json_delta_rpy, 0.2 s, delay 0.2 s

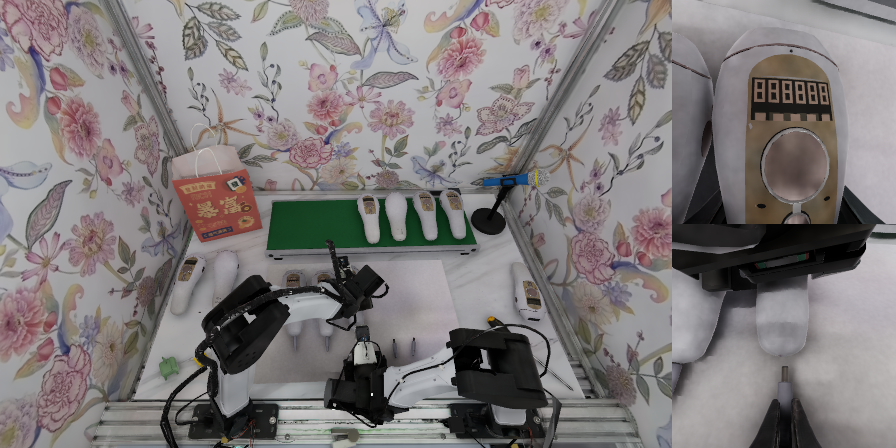R 164 4 15, 84 8 -54, 10 -99 2, 9. L 305 19 25, 53 -11 -84, 11 -97 20, 60. Camera -136 62 875, 64 1 -76, 0 -100 -1

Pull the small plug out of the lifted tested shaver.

{"right": {"position": {"x": -5.2, "y": -0.9, "z": 0.1}, "rotation": {"roll": 0.0, "pitch": 0.2, "yaw": 0.1}, "grip": 0.00}, "left": {"position": {"x": 6.2, "y": 0.3, "z": 5.3}, "rotation": {"roll": -0.3, "pitch": -0.8, "yaw": 0.3}, "grip": 0.36}}
